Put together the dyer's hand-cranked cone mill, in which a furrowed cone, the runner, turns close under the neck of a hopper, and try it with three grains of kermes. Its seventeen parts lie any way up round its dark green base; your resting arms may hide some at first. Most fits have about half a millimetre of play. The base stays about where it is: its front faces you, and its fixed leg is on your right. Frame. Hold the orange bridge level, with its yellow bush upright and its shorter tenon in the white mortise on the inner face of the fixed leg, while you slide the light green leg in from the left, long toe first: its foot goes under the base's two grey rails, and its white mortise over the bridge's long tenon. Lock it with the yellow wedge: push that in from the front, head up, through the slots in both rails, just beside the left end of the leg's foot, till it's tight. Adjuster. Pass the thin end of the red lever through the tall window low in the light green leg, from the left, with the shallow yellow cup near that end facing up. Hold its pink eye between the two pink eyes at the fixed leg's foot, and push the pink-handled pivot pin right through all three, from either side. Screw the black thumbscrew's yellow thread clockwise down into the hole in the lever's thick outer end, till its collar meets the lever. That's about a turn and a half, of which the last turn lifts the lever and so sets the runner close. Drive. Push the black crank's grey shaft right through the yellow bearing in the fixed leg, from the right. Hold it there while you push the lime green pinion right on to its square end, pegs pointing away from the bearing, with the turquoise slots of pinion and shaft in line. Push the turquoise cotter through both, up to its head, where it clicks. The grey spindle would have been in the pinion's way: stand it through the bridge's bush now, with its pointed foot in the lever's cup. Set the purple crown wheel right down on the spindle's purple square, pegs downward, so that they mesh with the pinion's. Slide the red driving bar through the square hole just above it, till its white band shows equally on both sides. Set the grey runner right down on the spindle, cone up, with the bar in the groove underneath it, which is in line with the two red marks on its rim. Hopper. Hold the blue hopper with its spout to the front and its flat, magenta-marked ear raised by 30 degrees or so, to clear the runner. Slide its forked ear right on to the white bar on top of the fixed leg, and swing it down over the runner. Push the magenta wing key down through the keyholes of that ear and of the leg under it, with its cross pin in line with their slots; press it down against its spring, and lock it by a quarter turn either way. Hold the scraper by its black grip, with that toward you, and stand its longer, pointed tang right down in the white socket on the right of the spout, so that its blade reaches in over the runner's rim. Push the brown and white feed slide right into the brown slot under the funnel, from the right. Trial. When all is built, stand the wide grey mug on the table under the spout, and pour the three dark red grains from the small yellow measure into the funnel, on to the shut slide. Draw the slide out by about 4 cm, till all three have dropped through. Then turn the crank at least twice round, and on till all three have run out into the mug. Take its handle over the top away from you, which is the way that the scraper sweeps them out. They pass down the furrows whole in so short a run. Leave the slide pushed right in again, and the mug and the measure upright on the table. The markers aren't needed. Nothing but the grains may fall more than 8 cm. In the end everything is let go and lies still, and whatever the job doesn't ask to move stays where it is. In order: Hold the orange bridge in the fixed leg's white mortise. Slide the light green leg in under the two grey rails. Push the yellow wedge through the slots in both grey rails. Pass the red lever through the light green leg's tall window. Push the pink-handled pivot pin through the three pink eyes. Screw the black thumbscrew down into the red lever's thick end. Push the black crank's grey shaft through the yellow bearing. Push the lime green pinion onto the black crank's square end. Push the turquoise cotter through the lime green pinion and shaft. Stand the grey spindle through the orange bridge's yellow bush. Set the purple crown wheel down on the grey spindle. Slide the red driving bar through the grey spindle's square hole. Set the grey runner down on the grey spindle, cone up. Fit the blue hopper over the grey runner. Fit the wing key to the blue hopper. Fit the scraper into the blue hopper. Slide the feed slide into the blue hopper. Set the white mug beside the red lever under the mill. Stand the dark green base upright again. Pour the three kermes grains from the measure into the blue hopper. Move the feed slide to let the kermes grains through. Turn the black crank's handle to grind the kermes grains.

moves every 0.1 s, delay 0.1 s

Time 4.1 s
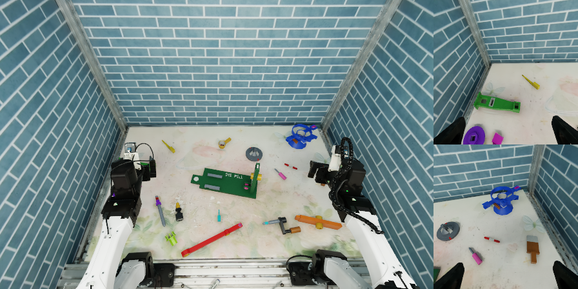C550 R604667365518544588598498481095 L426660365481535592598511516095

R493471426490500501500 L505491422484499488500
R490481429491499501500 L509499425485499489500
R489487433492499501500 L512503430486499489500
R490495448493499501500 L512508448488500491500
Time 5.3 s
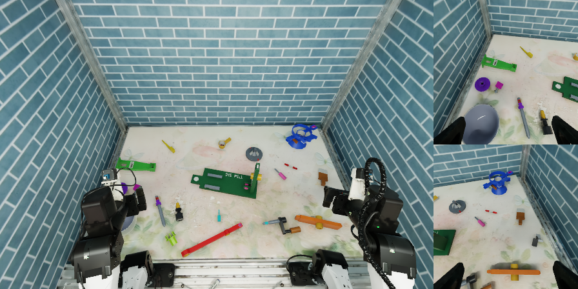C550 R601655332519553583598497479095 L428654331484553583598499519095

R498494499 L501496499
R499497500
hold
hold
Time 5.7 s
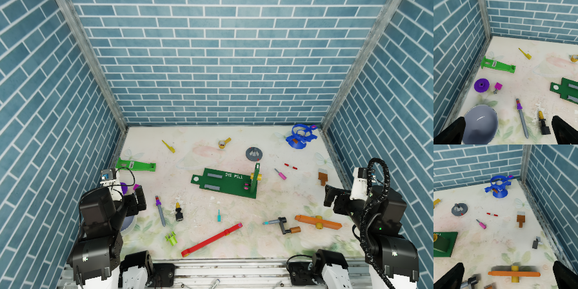C550 R601653332519551584598498480095 L428653330485553584598498519095

hold
hold
hold
R500506503497498498460
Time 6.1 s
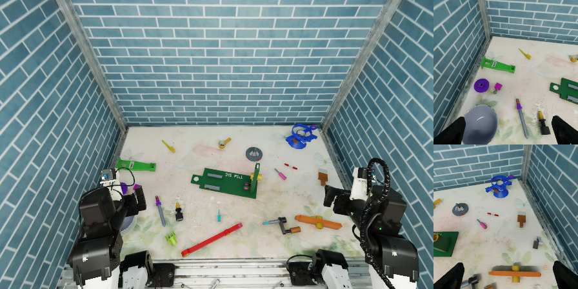C550 R601653332518551584598498480095 L428653330485552584598498519095

R500512506494497497460
R500524510487492492461
R500535513481488488482
R500547514475482484490
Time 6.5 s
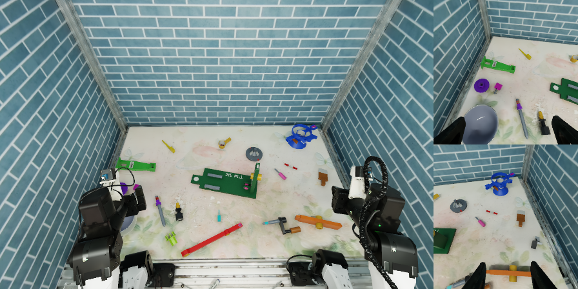C550 R601655333518555582598492484043 L428653330485552584598498519095

R500554512471477481500
R499559508469473480500
R498559504469470479500
R497558499470467481500
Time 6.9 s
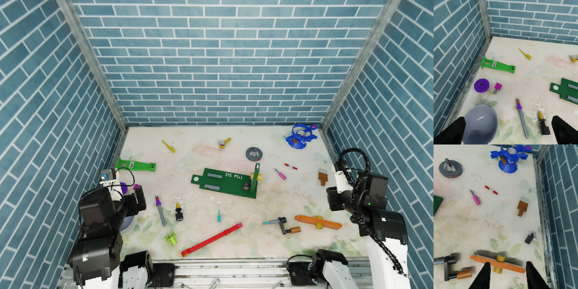C550 R601667339513572568596474509038 L428653330485552584598498519095

R497556495470465482500
R496555490470464484500
R495556486470462486500
R494555481469461488500
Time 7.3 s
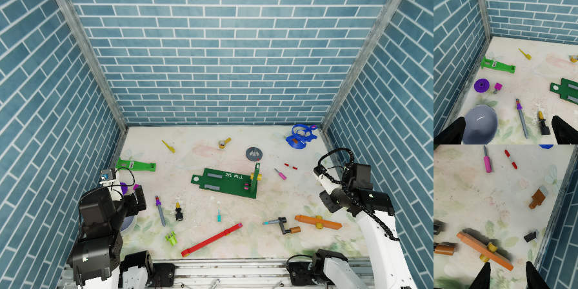C550 R601680341510585551584466541038 L428653330485552584598498519095

R494554477469460490500
R493550475470460493500
R493548471470459495500
R493541470473462497500
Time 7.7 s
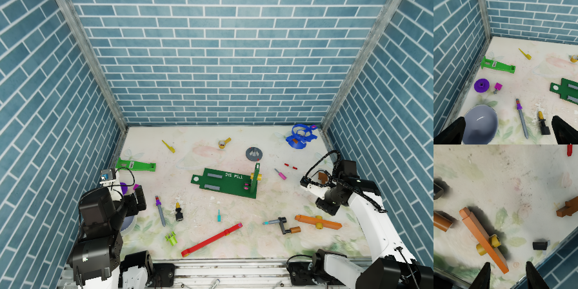C550 R600696339504596527556476579038 L428653330485552584598498519095

R493535469475465499500
R493526471480473500500
R493520473484480500500
R494515475487487500500
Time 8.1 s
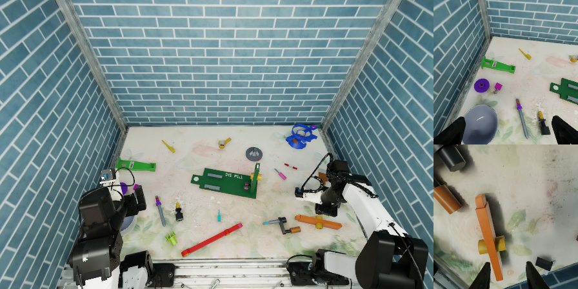C550 R599703337501599512530488595038 L428653330485552584598498519095

R494513476488492500500
R495512476488495501500
R495512476488496501500
R495512476488497501500
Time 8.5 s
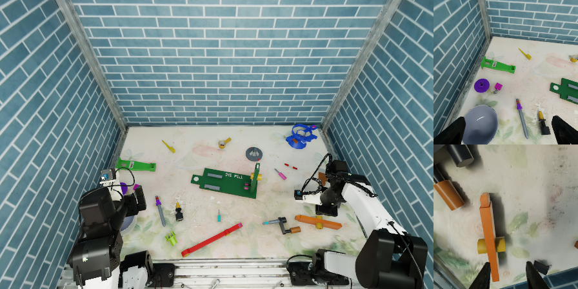C550 R599704337500599511523489597038 L428653330485552584598498519095

R496510479490498500500
R498506485493499500500
R500502492496500500500
R501501497
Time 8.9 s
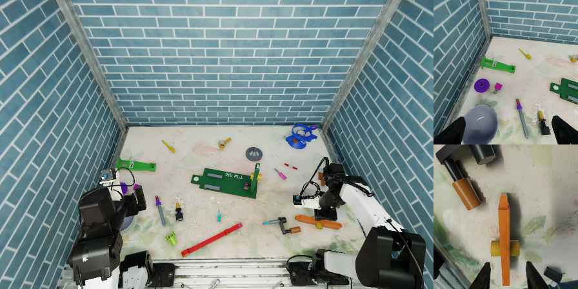C550 R597706332499600503521497598038 L428653330485552584598498519095

R501500499
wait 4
R500502502
R500505501
R500513502502500499500
R500521501
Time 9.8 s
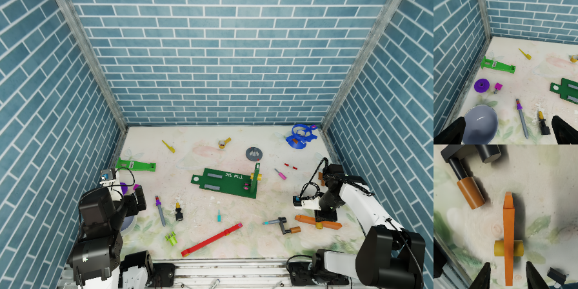C550 R597707330499600501521500598038 L428653330485552584598498519095

R501526503
R502526506
R502522509504501499500
R502518509504501499500
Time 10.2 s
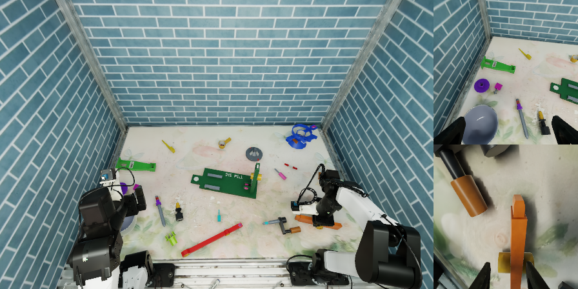C550 R597715329499600499521502598038 L428653330485552584598498519095

R501511509504500499500
R501507508504500499500
R501504506503501500500
R501503504
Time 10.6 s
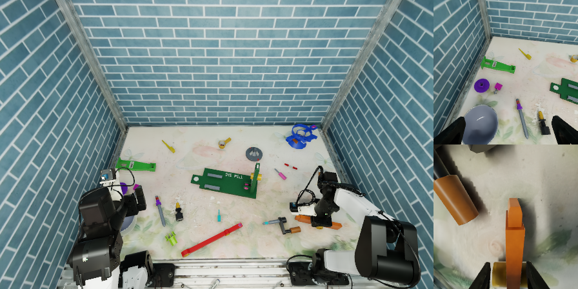C550 R598718330500600501521499598038 L428653330485552584598498519095

R500502503
R500502502
R499502502
R499502502
R499502502
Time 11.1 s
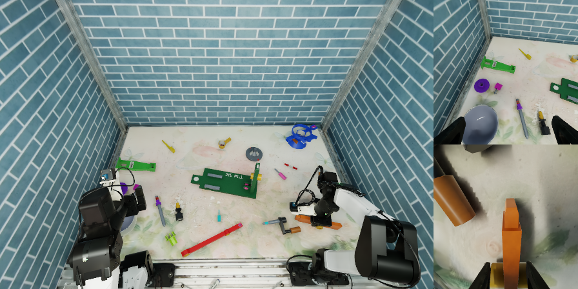C550 R598719330500600501521499598038 L428653330485552584598498519095

hold
hold
hold
hold
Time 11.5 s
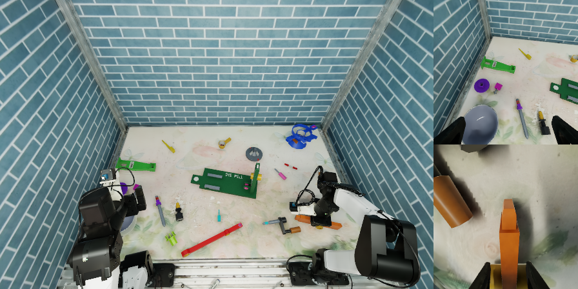C550 R598719331500600502521498598038 L428653330485552584598498519095

hold
R499500500500500500462
R499500500500500500462
R500500500500500500484
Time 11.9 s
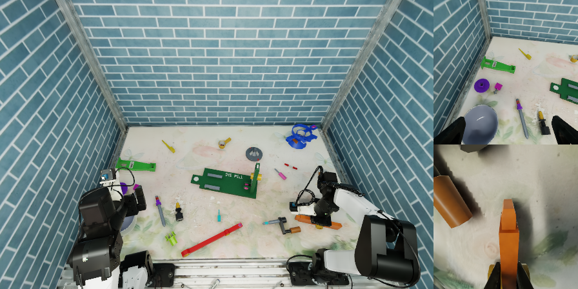C550 R598719331500600502521498598015 L428653330485552584598498519095

R500500499500500500487
R500500499500500500487
R500500499500500500487
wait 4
R500495500
R500490502501500500490
R500484503
R500477504
R501470506503500499490
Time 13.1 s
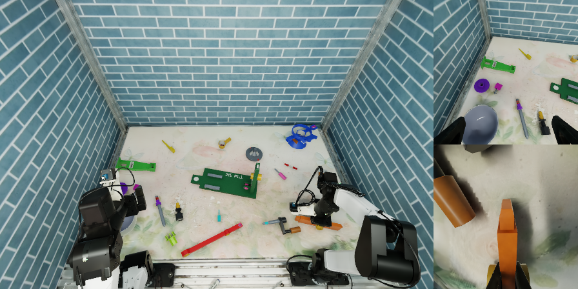C550 R598718330500600501521499598014 L428653330485552584598498519095

R501466509504500499490
R501465514506498498490
R500465517507497497490
R497464532511492494490
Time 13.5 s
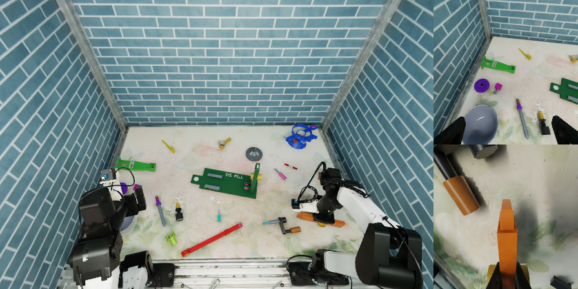C550 R598711331500600503520497598014 L428653330485552584598498519095

R494461545516488490490
R487457561523484487490
R482453572528482484490
R474449577531482485490
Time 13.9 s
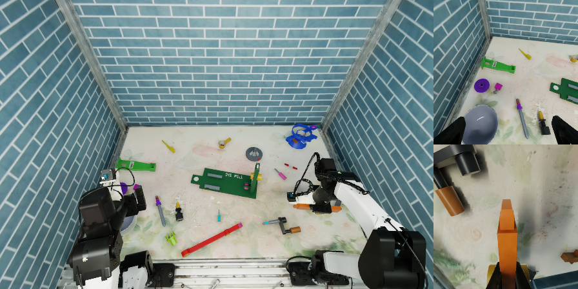C550 R593703341505599515506485599014 L428653330485552584598498519095

R469444579534484486490
R466441573534486489490
R465438567534488491490
R466439559533491493490
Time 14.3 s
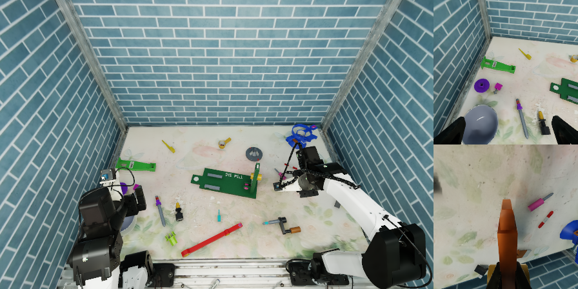C550 R580692358508592539483463591014 L428653330485552584598498519095

R467439553531492495490
R469441547530494497490
R470441543528495498490
R470440540528496500490
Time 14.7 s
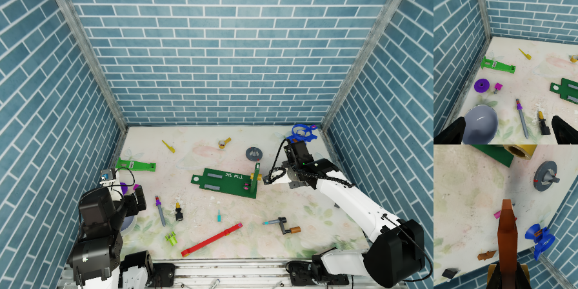C550 R570683366506584554472450582014 L428653330485552584598498519095

R469439538528497501490
R468437535528497502490
R468436533528497503490
R467433531528498504490
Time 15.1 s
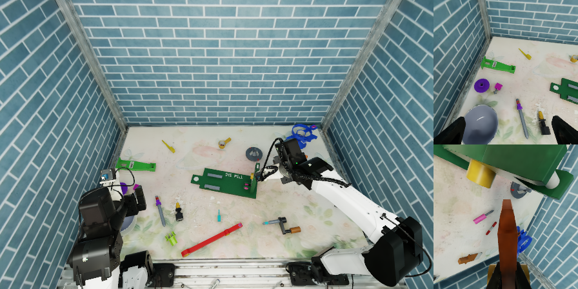C550 R560675371502576565465439572014 L428653330485552584598498519095

R467432529528498505490
R461426528529497508490
R451418529532495513490
R435411532536493518490
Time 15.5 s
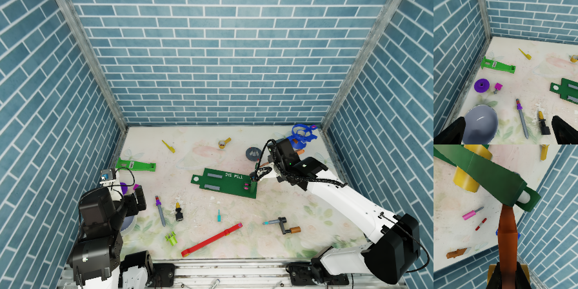C550 R557671372508571570457439566014 L428653330485552584598498519095

R419404535540492524490
R402413544544492529490
R385423553547492535490
R373441559550493540490
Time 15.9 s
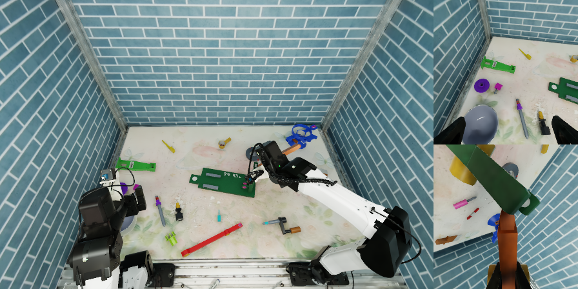C550 R552669373517563576446442561014 L428653330485552584598498519095

R363458561552495542490
R356479556555498543490
R348499550558501545490
R346522537559504547490
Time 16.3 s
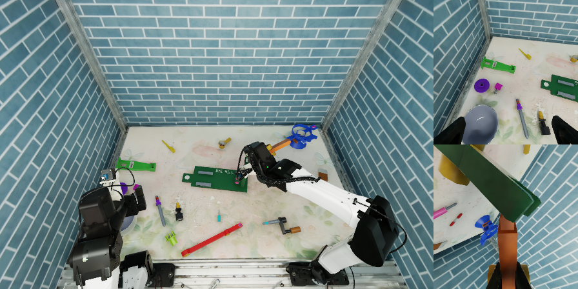C550 R544670380517554583447435554014 L428653330485552584598498519095

R344545523561506549490
R350567504561508550490
R356590485560509552490
R367605467558510553490
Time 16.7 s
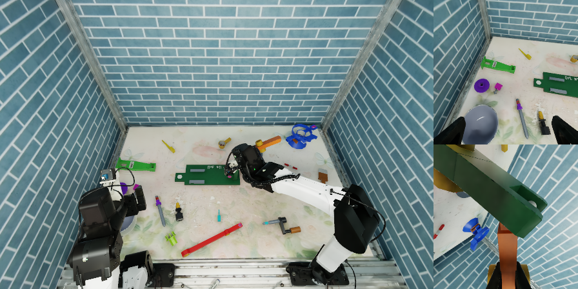C550 R536671387520539590451425544014 L428653330485552584598498519095

R379620450554509552490
R389623441548506549490
R399625434541501545490
R409619433531495538490
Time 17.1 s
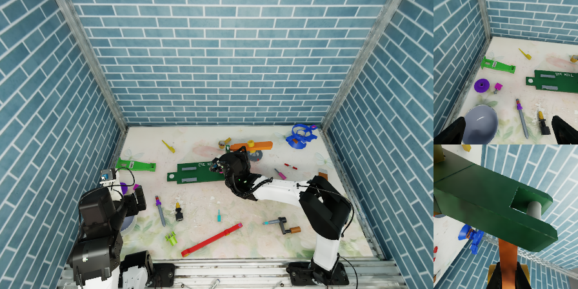C550 R527675391532513594471407523014 L428653330485552584598498519095

R419605434521487528490
R500500500500500500486
R500500500500500500487
R498492506491494489487
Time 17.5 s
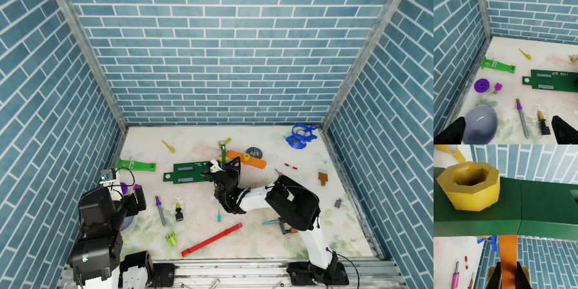C550 R524686387540503592490401507014 L428653330485552584598498519095

R495495503495495494490
R496496502497497496490
R496496502497497496490
R496497502497497497490
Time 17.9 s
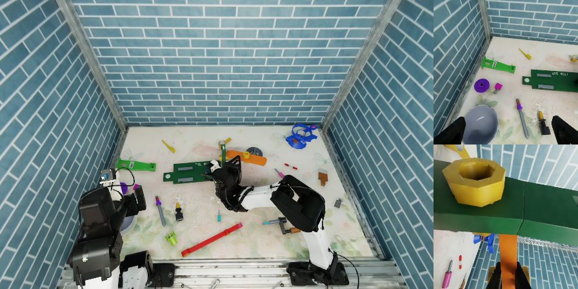C550 R524685388537506593483402513014 L428653330485552584598498519095

R496497502498497497490
R496497502498498497490
R497498502
R497498502
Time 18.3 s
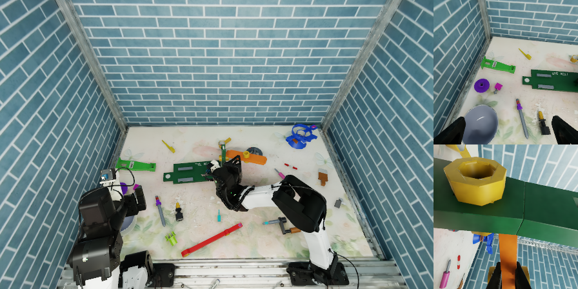C550 R524685388536507593481403515014 L428653330485552584598498519095

R497498502
R497499501
R497499501
R497499501
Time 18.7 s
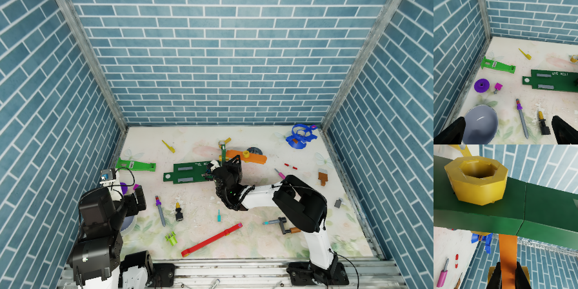C550 R524685388536507593479404516014 L428653330485552584598498519095

R498499501
R499498501
R499497500
R501494497
R504490494
R508485487
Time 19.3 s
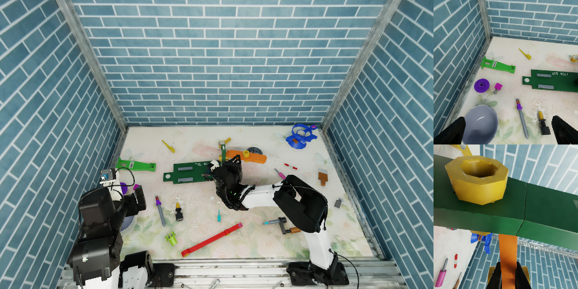C550 R524685388535508593477404517014 L428653330485552584598498519095

R512481480502500503490
R515477473503502504490
R518473469505503505490
R518472471506505507490
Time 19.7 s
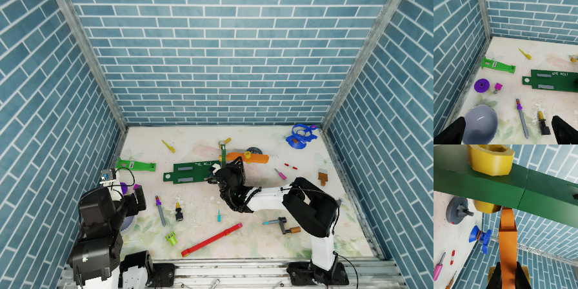C550 R525683384530512595472406521014 L428653330485552584598498519095

R519470474508506509490
R517469481510508512490
R516471485511509513490
R514475490511509512490
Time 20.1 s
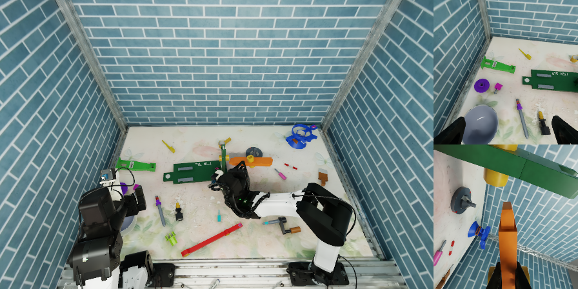C550 R527681377527514595468408522014 L428653330485552584598498519095

R514477492511510512490
R513477493511510512490
R513476494511510513490
R512475494512510513490
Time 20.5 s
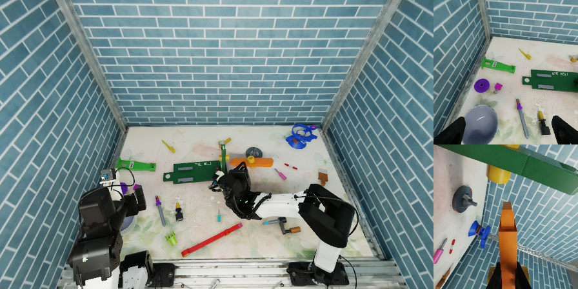C550 R527681376527514595467409523014 L428653330485552584598498519095

R512474494512510513490
R511476495511509512490
R510480497510508510490
R508487498507507508490
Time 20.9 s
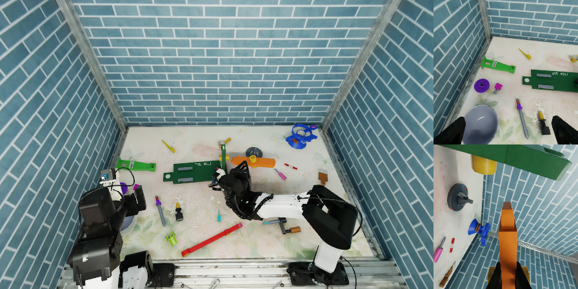C550 R529677375530511595473406520014 L428653330485552584598498519095

R505493499505505505490
R502497500503502502490
hold
hold
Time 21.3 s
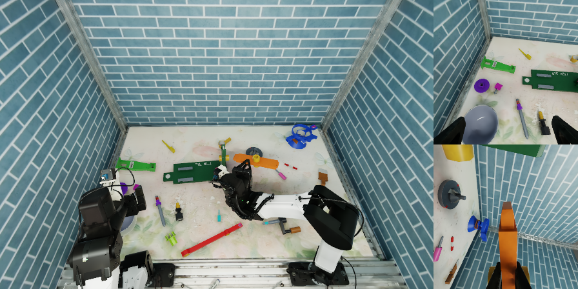C550 R531674375535507594481403515014 L428653330485552584598498519095

R498503501
R498504501498499497490
R499504500498499498490
R498504500
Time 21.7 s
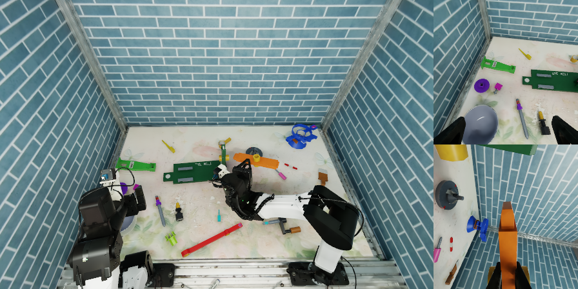C550 R531673375535507594481403514014 L428653330485552584598498519095

R499504500498499498490
R499504500
R498503501
R498503501
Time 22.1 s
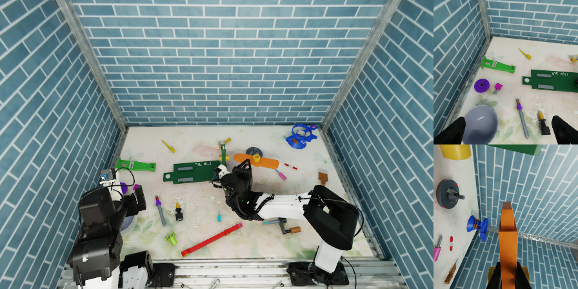C550 R531674375535507594480403515014 L428653330485552584598498519095

R498502501
R498501501
R498501501
hold
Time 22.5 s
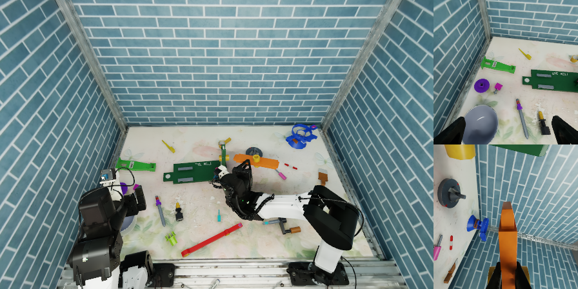C550 R531674375534508594478404516014 L428653330485552584598498519095

hold
hold
R501495502500498504490
R503491503500497507490
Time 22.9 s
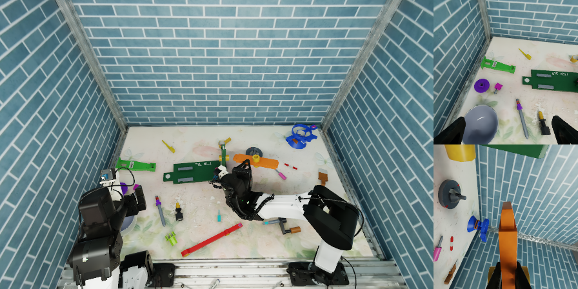C550 R531675375534508594479403516014 L428653330485552584598498519095

R508478499500493516490
R513462495501490525490
R522450487500488536490 L502497508501501500479
R528451481498487541490 L503494517502502500479
